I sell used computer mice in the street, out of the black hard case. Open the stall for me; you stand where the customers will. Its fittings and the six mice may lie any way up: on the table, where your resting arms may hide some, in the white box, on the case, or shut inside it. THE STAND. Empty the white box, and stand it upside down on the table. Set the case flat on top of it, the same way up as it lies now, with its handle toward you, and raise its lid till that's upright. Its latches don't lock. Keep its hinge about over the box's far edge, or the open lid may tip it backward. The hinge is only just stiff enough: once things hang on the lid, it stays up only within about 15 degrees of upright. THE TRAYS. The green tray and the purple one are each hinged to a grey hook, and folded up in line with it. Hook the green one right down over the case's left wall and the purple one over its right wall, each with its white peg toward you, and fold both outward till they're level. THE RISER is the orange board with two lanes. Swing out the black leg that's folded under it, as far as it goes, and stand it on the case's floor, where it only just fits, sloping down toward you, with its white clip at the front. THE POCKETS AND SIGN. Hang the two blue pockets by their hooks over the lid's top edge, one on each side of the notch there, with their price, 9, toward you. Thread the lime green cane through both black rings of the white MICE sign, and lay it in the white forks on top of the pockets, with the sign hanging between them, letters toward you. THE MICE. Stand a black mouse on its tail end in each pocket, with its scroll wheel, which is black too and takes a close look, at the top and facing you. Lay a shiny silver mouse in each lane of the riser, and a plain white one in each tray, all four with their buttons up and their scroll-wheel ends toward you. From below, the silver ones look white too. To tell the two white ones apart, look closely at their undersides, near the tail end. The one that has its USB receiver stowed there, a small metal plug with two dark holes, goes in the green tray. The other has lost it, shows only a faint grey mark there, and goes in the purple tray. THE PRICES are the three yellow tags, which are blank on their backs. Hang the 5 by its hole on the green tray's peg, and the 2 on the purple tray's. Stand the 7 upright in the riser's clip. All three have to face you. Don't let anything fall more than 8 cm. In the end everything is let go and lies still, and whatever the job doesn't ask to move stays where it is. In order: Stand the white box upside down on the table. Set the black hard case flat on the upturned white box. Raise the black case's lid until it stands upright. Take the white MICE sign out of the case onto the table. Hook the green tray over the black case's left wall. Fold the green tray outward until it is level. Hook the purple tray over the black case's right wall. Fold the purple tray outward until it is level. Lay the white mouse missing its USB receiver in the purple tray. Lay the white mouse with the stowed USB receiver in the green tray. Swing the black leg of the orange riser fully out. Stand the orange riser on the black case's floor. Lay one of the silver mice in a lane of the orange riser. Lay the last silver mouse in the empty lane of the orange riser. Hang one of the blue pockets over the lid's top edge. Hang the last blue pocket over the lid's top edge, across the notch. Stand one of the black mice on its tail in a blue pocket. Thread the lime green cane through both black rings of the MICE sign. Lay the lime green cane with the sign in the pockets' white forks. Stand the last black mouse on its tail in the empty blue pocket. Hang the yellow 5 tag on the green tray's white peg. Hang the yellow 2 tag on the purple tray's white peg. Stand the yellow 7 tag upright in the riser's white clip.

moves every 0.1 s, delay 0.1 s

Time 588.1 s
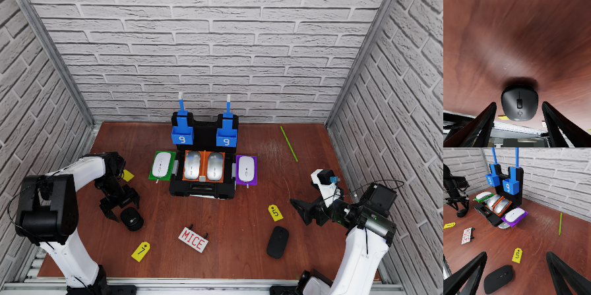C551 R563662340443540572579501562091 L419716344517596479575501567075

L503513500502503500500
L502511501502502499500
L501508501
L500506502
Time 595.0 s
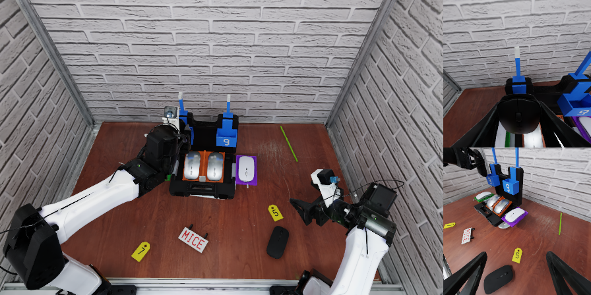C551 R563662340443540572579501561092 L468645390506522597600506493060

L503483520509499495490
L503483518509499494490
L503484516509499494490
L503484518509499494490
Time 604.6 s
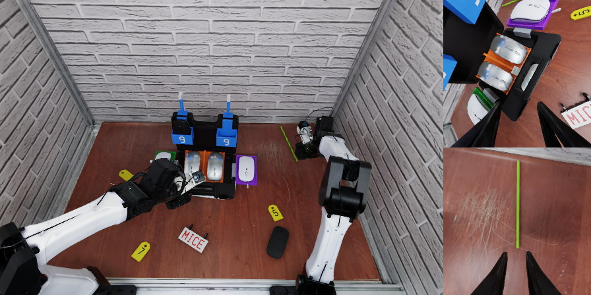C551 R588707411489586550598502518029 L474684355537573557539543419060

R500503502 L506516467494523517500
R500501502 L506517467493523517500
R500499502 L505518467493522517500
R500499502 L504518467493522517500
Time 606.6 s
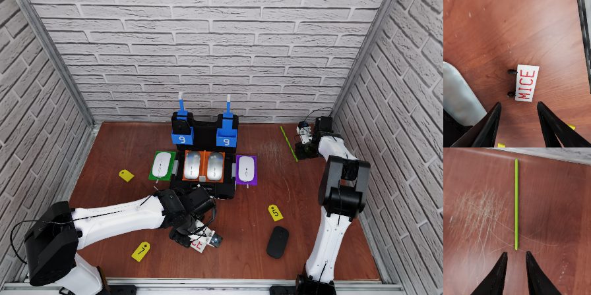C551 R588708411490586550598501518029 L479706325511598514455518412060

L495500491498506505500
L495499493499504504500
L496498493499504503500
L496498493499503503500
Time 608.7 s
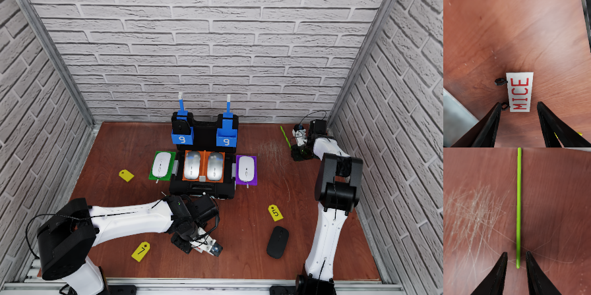C551 R587717415489586549598502519029 L479713323507599512447514416060

R502505507 L498517502
R501506507 L497518502
R501507506 L497518502
R501506505 L497516502
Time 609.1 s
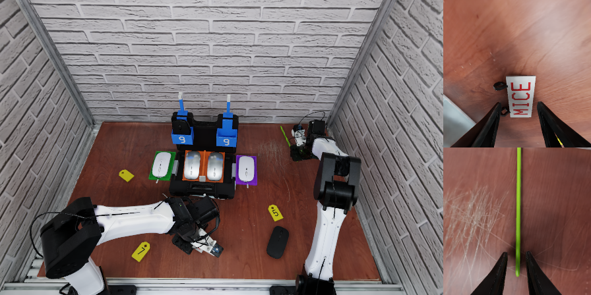C551 R586719417489586549598502519029 L480716323508599512447514416060

R501503503 L497513501
R502501502 L496510500
R502500501 L496508500
R502501501 L495508500
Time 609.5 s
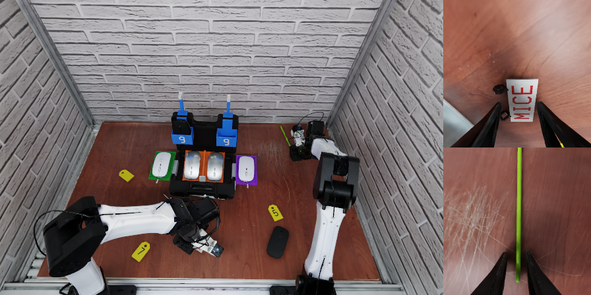C551 R586720418489586550598502519029 L480718324508599512447515416060

R502501501 L495508500
R502501500 L495507500
R502501500 L498505499
L500502499
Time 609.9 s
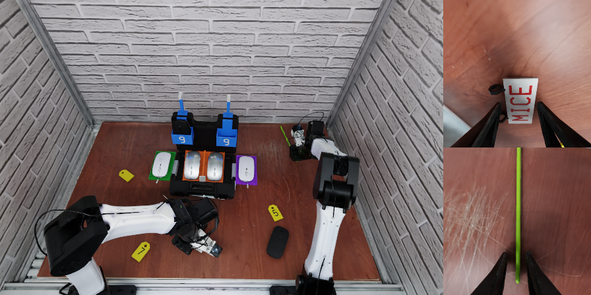C551 R586720418489586550598501518029 L479719324507599512448514416060

hold
hold
hold
hold
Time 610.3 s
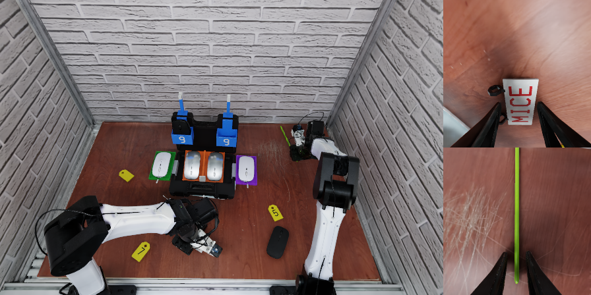C551 R587720418490586550598501518029 L479720324508599512448514416060

hold
R500501499499500500471 L499500500500500500477
R500501499499500500471 L499500500500500501477
R500500500499500500489 L499500500500500501488
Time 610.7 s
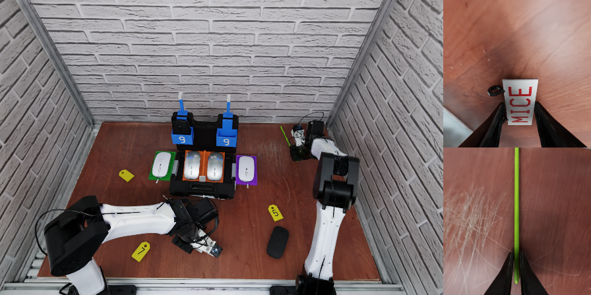C551 R587720418490586550598501518009 L479720324508599512448514416047

R500500500499500500495 L500500500500500501494
R500500499499500500495 L500500500500500500494
R499500498499500500495 L500500500500500500494
R499493498 L500493500500500500504
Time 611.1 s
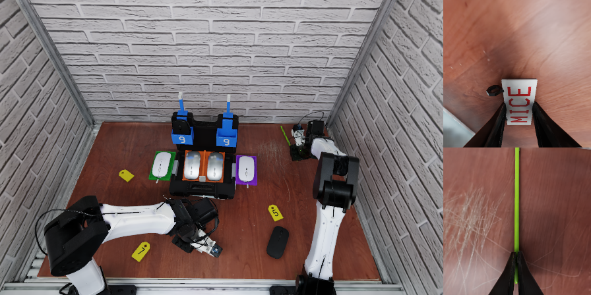C551 R587720419490586550598501518005 L479720324508599511448514416043

R499486498 L499486500
R499471498 L499470500
R499458498 L500455500
R500461499 L503458502
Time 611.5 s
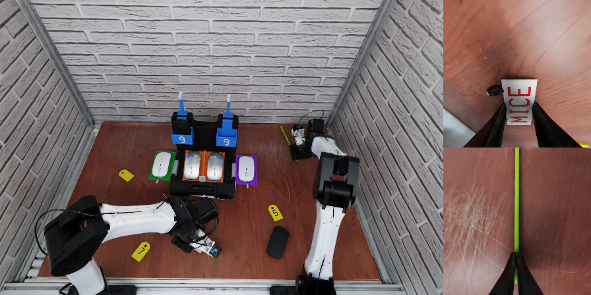C551 R587718418490587548598501518005 L478718323505599510448511415043

R500468499 L502469501
R499474498 L498484498
R500476499503500500495 L497491498
R500474502505500500495 L500491500
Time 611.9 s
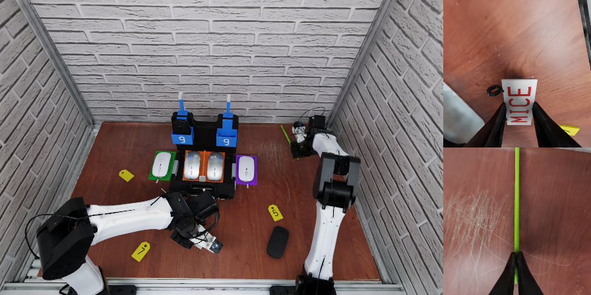C551 R586716417490588546598502518005 L479711324506599511448512415043

R501474503505500499495 L502490500
R501475504505499499495 L503490501
R501482503504499500495 L503491501
R500493502 L503494502
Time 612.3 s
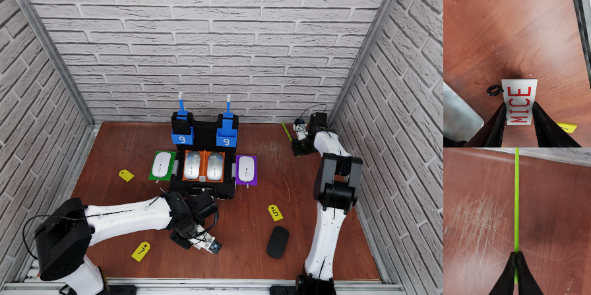C551 R587710418490587549598501518005 L478710323506599511448512415043

L503497501
R499505499
R499505499
R499505499
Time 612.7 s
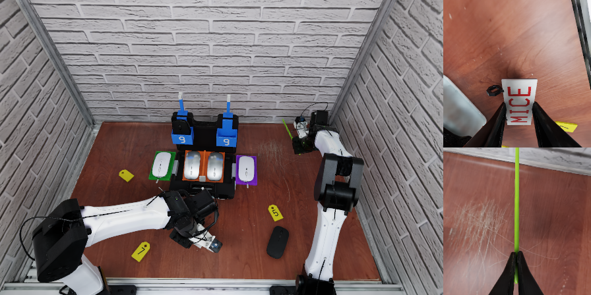C551 R586708418490586550598501518005 L479708324508599512448514416043

R499505499
R500504499
R500505499
R500505499
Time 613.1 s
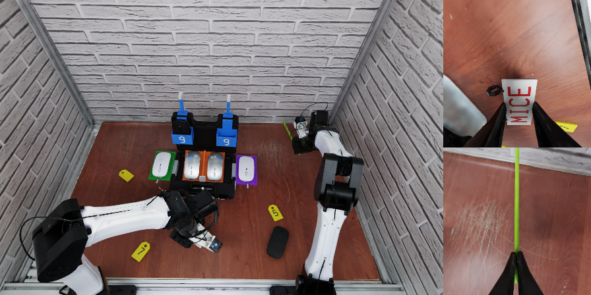C551 R586708418489586550598501519005 L479708324508599512448514416043

R500504499
R500504499
R495497487500498499495 L496495506504498499500
R490489475500496499495 L492490512509497497500
R487479466501494499495 L488485517513495496500
R487462469505493498495 L484483521516494495500
R485456472507492498495 L483484523517493496500
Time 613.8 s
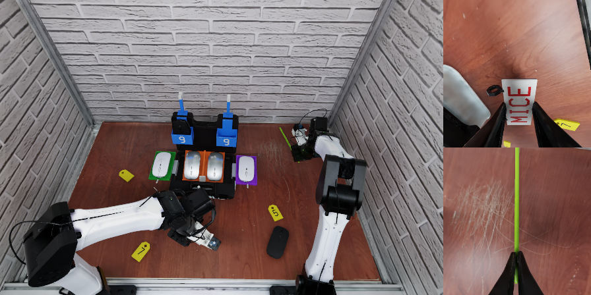C551 R584710409488588545598502522005 L478704326511598518450521416043

R484461472506492498495 L483486523518493496500
R482468470504492499495 L484486525518492496500
R481473467502491499495 L484485526518492495500
R482474465501491499495 L485484528518492495500
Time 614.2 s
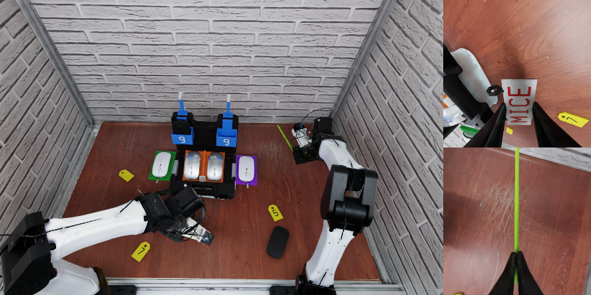C551 R580698399486586549596499529005 L473699331514593533456536417043

R481473463501491499495 L485484528519492495500
R481473462501491499495 L485483529519492495500
R480475461500491500495 L485483530519493496500
R480476461500491500495 L485482532520493495500
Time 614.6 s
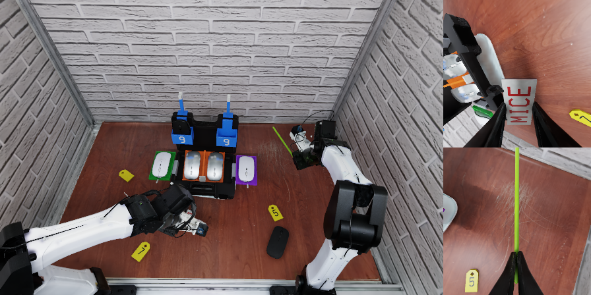C551 R575690389483585550593497536005 L469694337516586548464550421043

R479477460499491500495 L486481532520493495500
R479479459499491499495 L486481532520493495500
R478478459498490499496 L487478533520492494500
R478479458498490499496 L487477535521492494500
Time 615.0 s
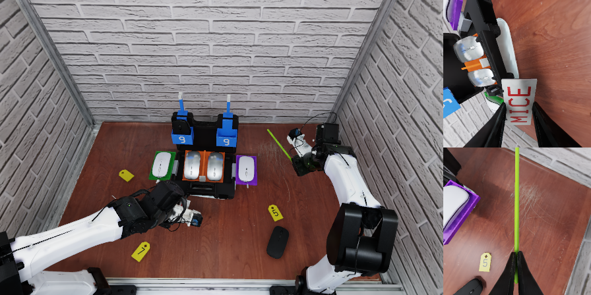C551 R570682378480584551590495544005 L464689345517577561471563428043

R479480459498490500496 L487477535521493494500
R477481458497489500495 L487476536521493494500
R476482458497489500495 L487475536521493494500
R476482458497489499496 L487473536522493493500
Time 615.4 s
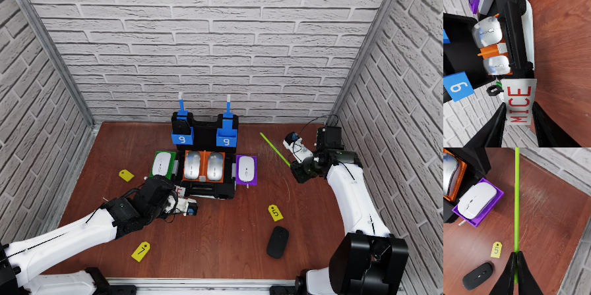C551 R564674367476583550585493553005 L460684354516566574478575438043

R475482459497488499495 L487472536522493493500
R474482459497488499496 L487471537522492493500
R473482461497487499496 L487469537522492492500
R470479465498486499495 L487470539523492492500
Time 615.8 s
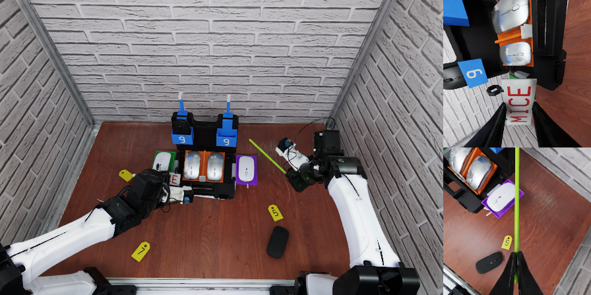C551 R556668357471583548577491563005 L456678363514552584486585450043

R468475469500485499495 L485473539523492493500
R471475474501485499495 L486476536521493494500
R468478481501484498496 L491479525516495495500
R465480487501482497496 L496483514512497495500
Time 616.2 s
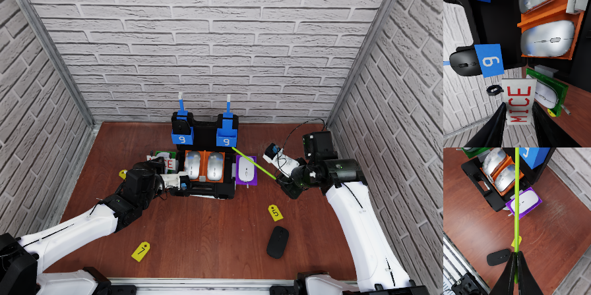C551 R546661349464583543565489575005 L452673374510537592493593463043

R473486493500486497495 L499489507508499496500
R475493504500487497496 L498493505506499497500
R473498512500486496496 L497497503505498498500
R476498512500488496495 L497498503504498499500
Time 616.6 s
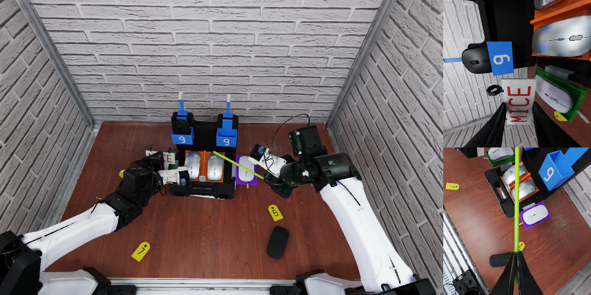C551 R535657347458582538551487585005 L451670376511531594495595469043

R474498519502487497496 L498499502503498499500
R476499525503487497495 L498499502
R474499529504486497496 L498498501
R471501533504485498496 L498499501
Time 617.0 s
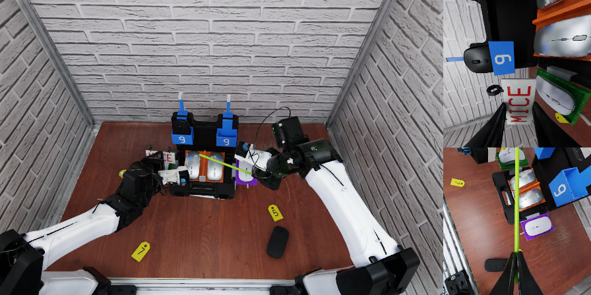C551 R527658353456584532538486591005 L451670376511529595496596471043

R471502534504485499496
R472501533504486500495
R478500525503489500496
R482500520503490500495
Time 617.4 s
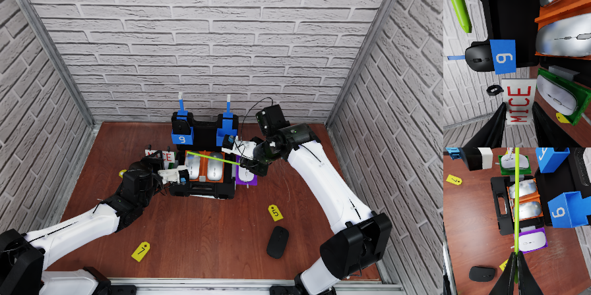C551 R519660363454584527525483595005 L451669376510528596497596472043

R484499517502491500495
R484500516502492500496
R485502514501493500495
R488503510500494500495
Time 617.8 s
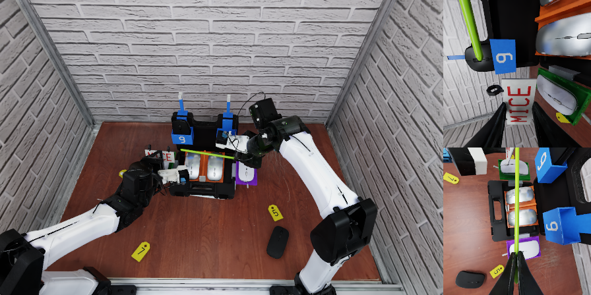C551 R515661369452584526517480596005 L451669376509528596497596472043

R489501509500495500496
R490501508500496500495
R491502507499496500496
R491503507498496500495
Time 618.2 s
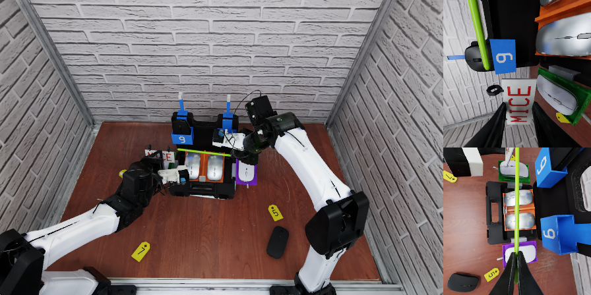C551 R512661372451584526513478597005 L451669376509528596497596472043

R491503506498496500496
R493503503498497500496
R496502499498498500496
R496502498
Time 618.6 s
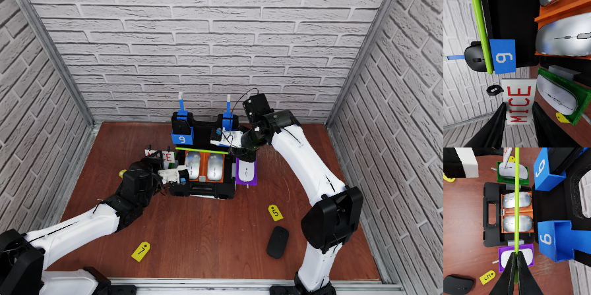C551 R511662375451583525511477597005 L451669376509528595497596472043

R497501498
R497501498
R497501498
R497502498
R497502498
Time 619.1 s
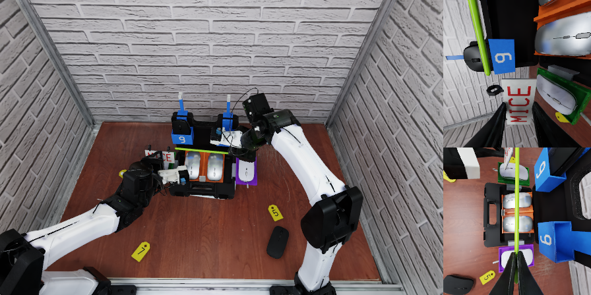C551 R510661375450583524510478597005 L451670376509529595496596472043

R499502499
hold
hold
hold
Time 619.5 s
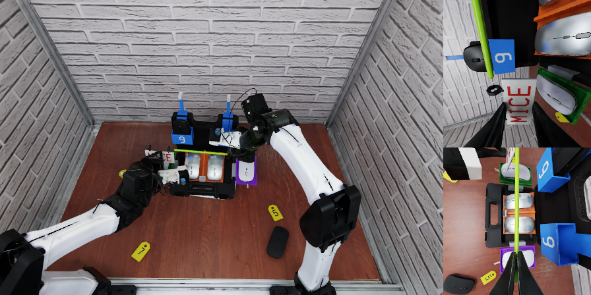C551 R510662374450584523509479597005 L451670376509529595496596472043

hold
L504499499
L507499499
L508499498
L509498498
L511496498
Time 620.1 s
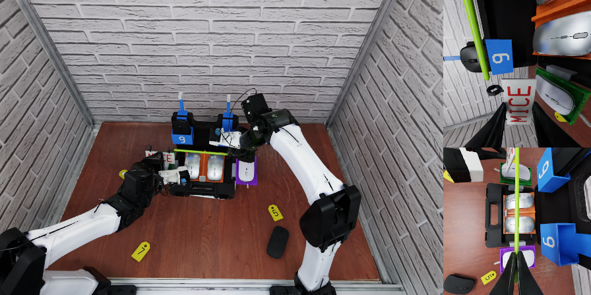C551 R510662374450584523509479597005 L451671376509529595496596471043

L511495498
L508493500
L505491501
L504490501502500498500
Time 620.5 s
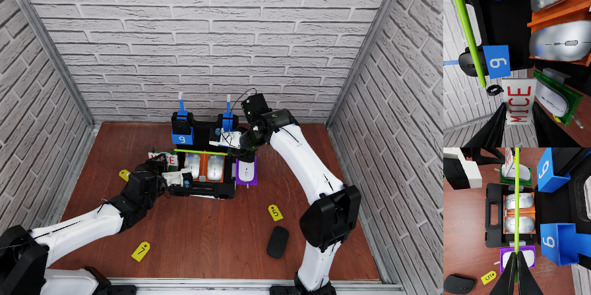C551 R510662374450584523509479597005 L453672376509530595495595470043

L504491501
L504491501
L504491501
L504492500
L503495500
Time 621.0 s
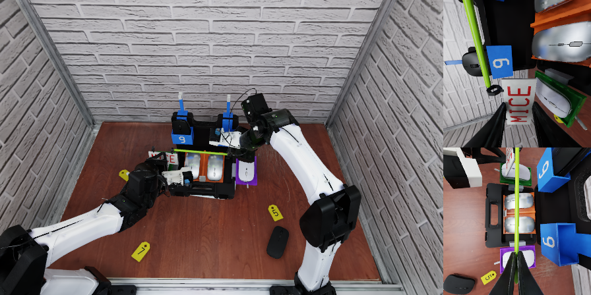C551 R510662374450584523509479597005 L454671376509529595496596471043

L501498499
hold
hold
L502498499
L504498498
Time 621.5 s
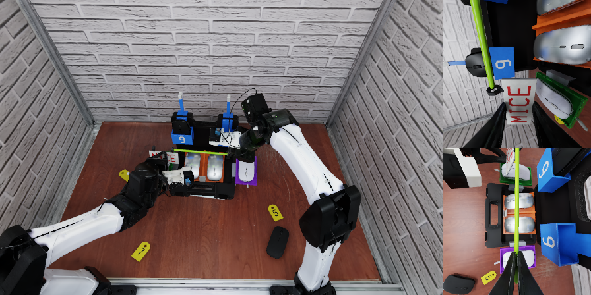C551 R510662374450584523509479597005 L454670376509529595496596471043

L508498498
L510499499
L515500499
L521501499
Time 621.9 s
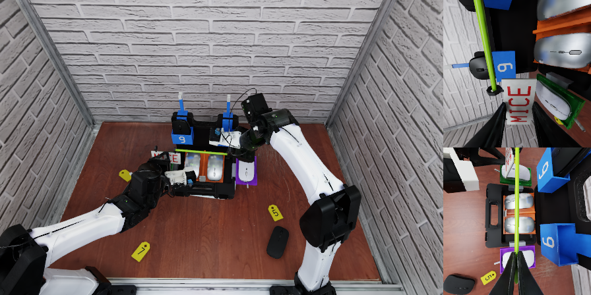C551 R510662374450584523509479597005 L457669375510528595496596472043

L522501499
L519501499
L513501500
L507501501
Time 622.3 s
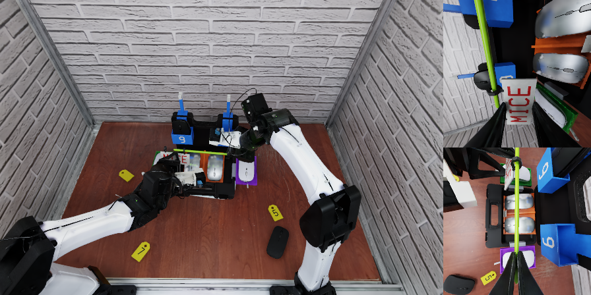C551 R510662374450584522509479597005 L465669374511528595496596472043

L506501501
L506502501
L508502500
L509502500
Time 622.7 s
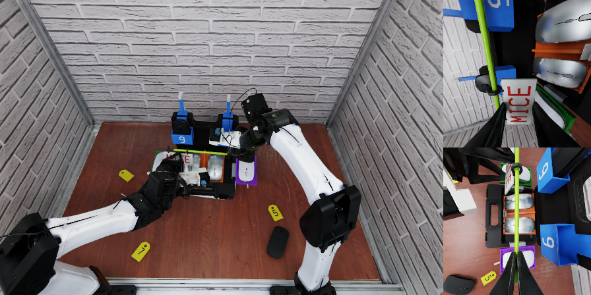C551 R510662374450584523509479597005 L467669374510528595496596472043

L509502500
L507501501
L504501501
L501501501
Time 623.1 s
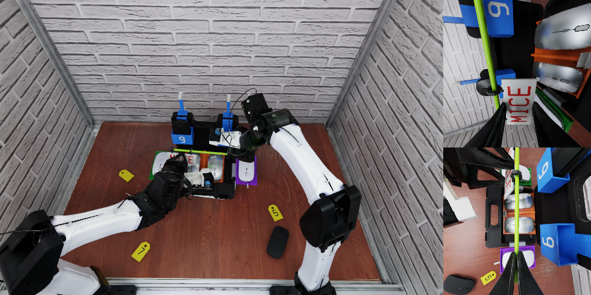C551 R510662374450584523509479597005 L470669374510528595496596472043

hold
hold
hold
hold
hold
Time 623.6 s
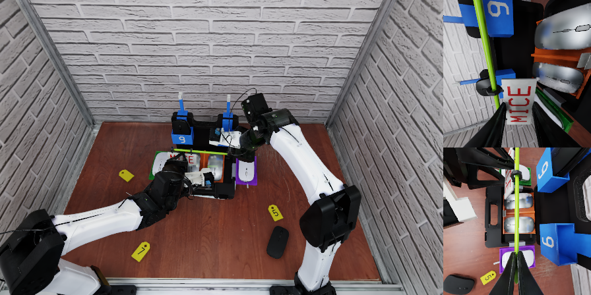C551 R510662374450584523509479597005 L470669374509528595496596472043

hold
L504501500
L507501500
L511501500
L513500500
L518499499
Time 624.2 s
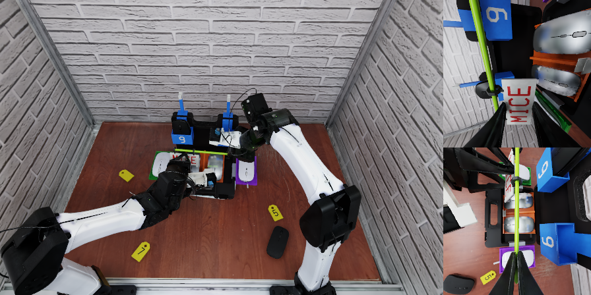C551 R510662374450584523509479597005 L473670374510529595496596472043

L521499498
L523500498500499499500
L522502498
L513502499
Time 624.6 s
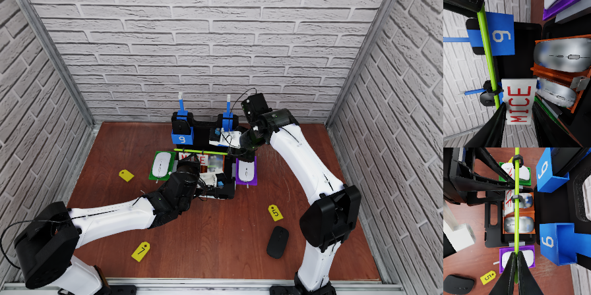C551 R510662374450584523509479597005 L481669374511528595496596472043

L511502498
L509502498
L512502498
L509502499
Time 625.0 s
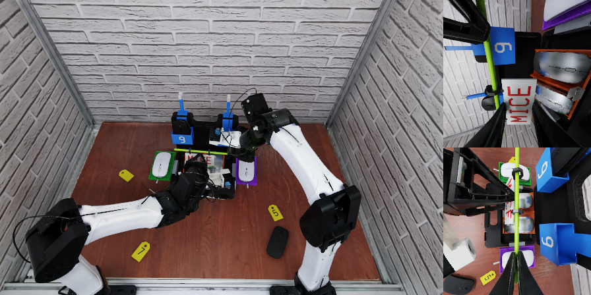C551 R510662375450584523509479597005 L486669373510528596497596473043

L506502499
L505502499
L507502499
L508502499
